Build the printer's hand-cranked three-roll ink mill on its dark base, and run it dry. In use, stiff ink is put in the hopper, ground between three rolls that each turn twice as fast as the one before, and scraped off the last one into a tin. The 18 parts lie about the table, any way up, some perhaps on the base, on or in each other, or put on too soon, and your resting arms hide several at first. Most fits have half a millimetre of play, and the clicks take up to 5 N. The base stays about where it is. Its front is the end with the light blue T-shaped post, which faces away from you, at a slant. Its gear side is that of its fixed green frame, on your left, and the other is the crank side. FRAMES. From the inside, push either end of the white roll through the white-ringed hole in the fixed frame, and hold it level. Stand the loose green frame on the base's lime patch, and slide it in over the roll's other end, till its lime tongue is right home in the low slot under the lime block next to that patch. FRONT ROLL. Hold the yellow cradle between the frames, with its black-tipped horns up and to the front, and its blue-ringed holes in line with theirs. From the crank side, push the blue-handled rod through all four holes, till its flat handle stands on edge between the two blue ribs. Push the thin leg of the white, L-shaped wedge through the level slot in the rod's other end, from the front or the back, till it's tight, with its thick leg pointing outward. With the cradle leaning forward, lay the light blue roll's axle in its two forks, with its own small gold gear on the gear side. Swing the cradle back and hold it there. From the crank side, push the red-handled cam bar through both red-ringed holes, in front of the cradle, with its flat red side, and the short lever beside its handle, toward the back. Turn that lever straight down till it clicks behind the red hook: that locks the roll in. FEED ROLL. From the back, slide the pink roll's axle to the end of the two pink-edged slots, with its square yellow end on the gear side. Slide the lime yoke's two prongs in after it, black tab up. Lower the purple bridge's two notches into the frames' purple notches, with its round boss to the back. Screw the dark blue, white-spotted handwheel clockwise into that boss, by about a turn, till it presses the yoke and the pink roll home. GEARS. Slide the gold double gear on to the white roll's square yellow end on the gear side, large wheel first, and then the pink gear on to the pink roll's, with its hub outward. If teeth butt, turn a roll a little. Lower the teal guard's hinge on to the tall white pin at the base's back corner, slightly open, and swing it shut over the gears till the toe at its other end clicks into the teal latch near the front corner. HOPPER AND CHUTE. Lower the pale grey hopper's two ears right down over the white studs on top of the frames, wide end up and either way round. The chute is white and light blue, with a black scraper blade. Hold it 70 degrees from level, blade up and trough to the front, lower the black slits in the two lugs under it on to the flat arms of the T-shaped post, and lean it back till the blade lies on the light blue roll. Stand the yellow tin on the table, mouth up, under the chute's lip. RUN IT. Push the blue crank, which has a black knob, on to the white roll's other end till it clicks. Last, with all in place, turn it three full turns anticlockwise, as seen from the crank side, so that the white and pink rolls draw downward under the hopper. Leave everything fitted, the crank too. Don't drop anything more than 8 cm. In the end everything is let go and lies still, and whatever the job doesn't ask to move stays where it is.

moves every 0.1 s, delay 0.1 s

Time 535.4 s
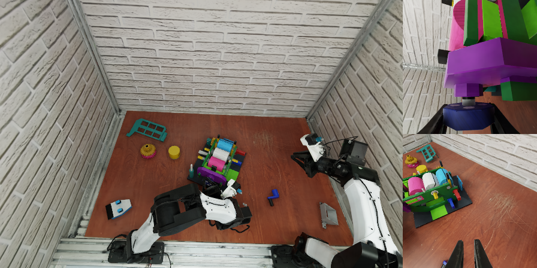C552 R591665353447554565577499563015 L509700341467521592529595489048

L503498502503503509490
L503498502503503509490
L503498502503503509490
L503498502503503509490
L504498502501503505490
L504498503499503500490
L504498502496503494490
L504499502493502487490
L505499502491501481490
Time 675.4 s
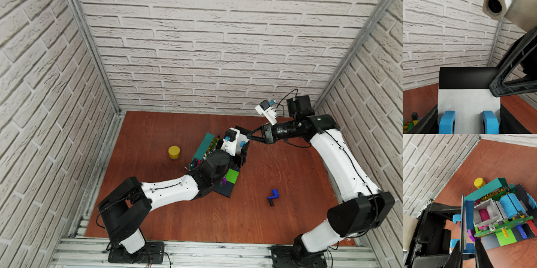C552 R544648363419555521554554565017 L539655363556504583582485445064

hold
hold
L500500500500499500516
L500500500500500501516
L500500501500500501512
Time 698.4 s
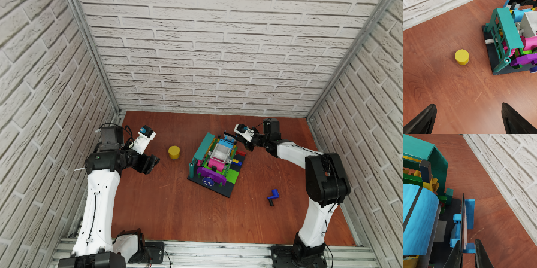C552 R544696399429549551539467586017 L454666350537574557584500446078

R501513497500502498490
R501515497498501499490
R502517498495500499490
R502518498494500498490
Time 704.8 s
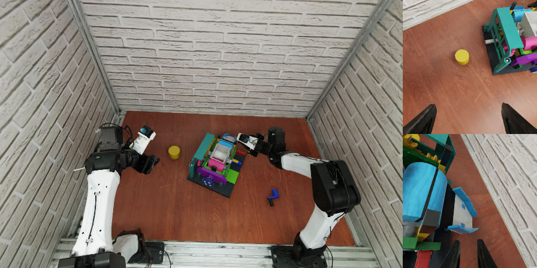C552 R549696394435544562536445576022 L454666350537574557584500446078

R500494489
R500494492
R500496496
R500499498
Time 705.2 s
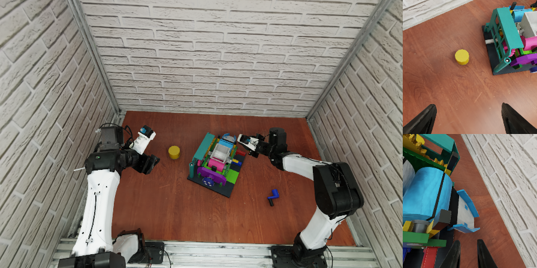C552 R549694391434543561535445576022 L454666350537574557584500446078

R500502499
hold
hold
hold
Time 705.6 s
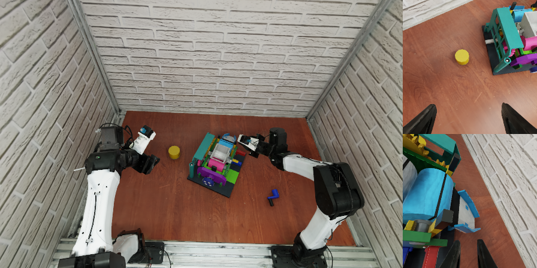C552 R549694391433543561534445576022 L454666350537574557584500446079

R507489496500501500500 L498502506499499501500
R515478491499502501500 L497505512497497501500
R526472487496504502500 L498513522495496502500
R532471486493506503500 L501518529495495502500
R533480484489507504500 L503522533496494502500
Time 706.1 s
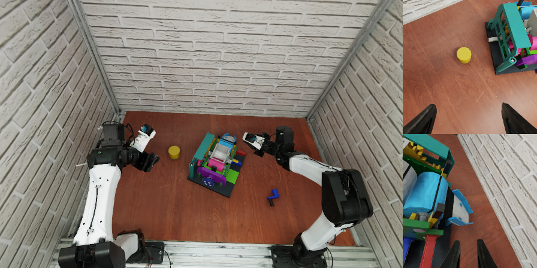C552 R555686389435542563537445575022 L453669354535577554585498447078

R533488480485507505500 L505523533497493502500
R532490478484508506500 L505524534498493503500
R532488476484508507500 L507526533497493503500
R530487474484509509500 L508530532497492503500
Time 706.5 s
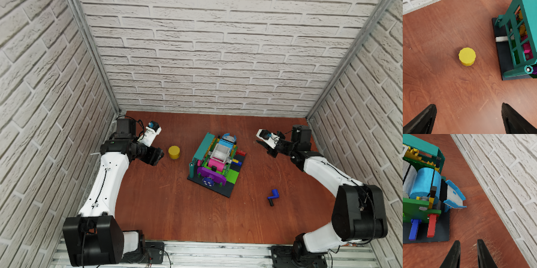C552 R567680384439546565546453576022 L456677363531580551587497450078

R529487472484509510500 L509532531497492503500
R526487472484509510500 L509530529498492503500
R524488469484509510500 L511533527498492503500
R522488467484510511500 L512535525499492503500
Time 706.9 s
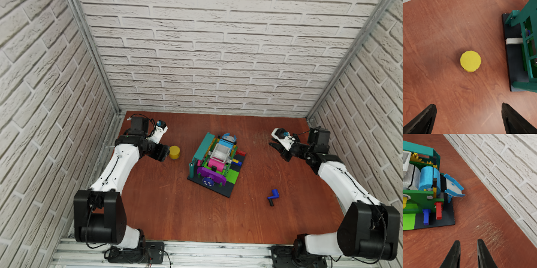C552 R578674376443549566557466575022 L459688371526584548589498455079

R520487468485509511500 L512535523499492502500
R516487468486509511500 L512536521499492502500
R512490470486508511500 L510534519499492502500
R509490473488507510500 L510531516499493502500
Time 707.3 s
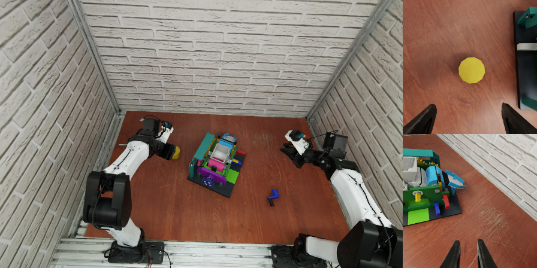C552 R586670366446552566568479571022 L464698378522585548591499459079

R507490477490506509500 L508527512499494502500
R504491485492504507500 L505520508500495502500
R502491488494503506500 L503517506500497501500
R501491490495503506500 L502516505
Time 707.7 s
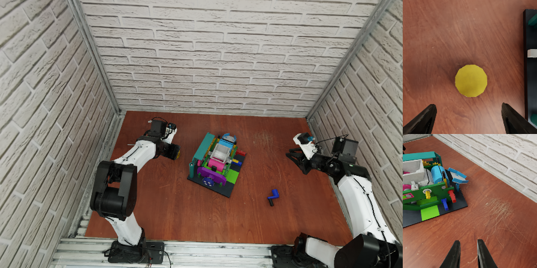C552 R589668359447554566573490567022 L466704382519586548593500463079

R501491491496503505500 L503518504
R501491492497503505500 L503519502
R501492493497502505500 L503517501
R501492493497502505500 L504516501
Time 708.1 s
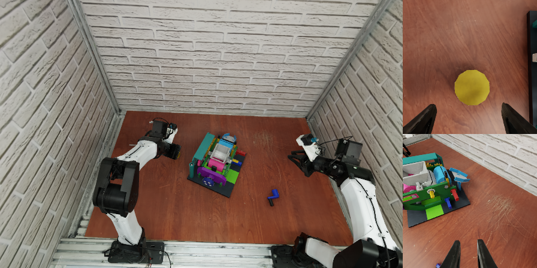C552 R590667355448554565576494565022 L467707384519585549593500463079

R501492493497502504500 L504517501498498501500
R500492495497502504500 L503516500498498501500
R500492498498501503500 L502513498
R499493500 L501509498
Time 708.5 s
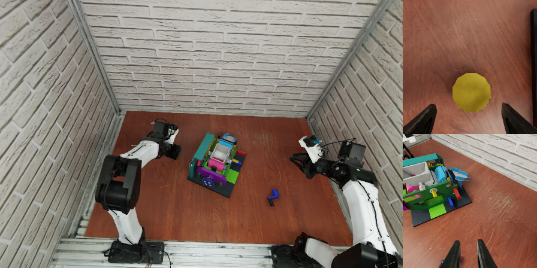C552 R590667353448555565577498564022 L467710386519585549593500463079

R499493502 L501508497
R499493502 L501508496
R499493502 L501509496
R499494502 L501508496
